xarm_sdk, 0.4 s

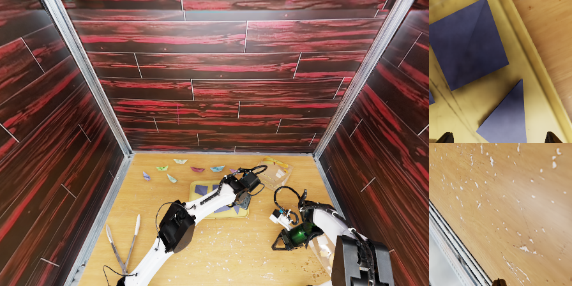R 180 -216 82, -20 69 -70, 27 -65 -71, 0. L 391 -81 54, 38 -5 -92, -37 -92 -10, 62. Camera -57 -1 888, 70 4 -71, 4 -100 -1
right.set_servo_cartesian([179.6, -216.1, 82.0, -134.3, -3.0, 19.5])
right.set_gripper_position(0)
left.set_servo_cartesian([390.6, -80.8, 53.7, -173.8, -21.5, -24.4])
left.set_gripper_position(590)

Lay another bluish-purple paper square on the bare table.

left.set_servo_cartesian([391.1, -101.1, 87.5, -154.7, -25.3, -44.5])
left.set_gripper_position(502)
